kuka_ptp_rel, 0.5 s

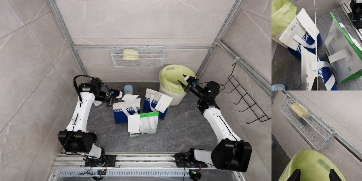R joints -6 74 59 20 -42 -34, 411 -238 384, 81 58 6, 44 -67 60, 44. L joints -1 88 94 -84 61 94, 277 152 322, 9 -88 -47, -96 6 -28, 0. Camera -122 62 887, 65 1 -76, 0 -100 -1

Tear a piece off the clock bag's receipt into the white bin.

R: GRIP(41.3)
L: PTP_REL {A1 -15.55, A2 11.93, A3 15.77, A4 29.72, A5 -20.26, A6 -4.35}
L: GRIP(0.0)
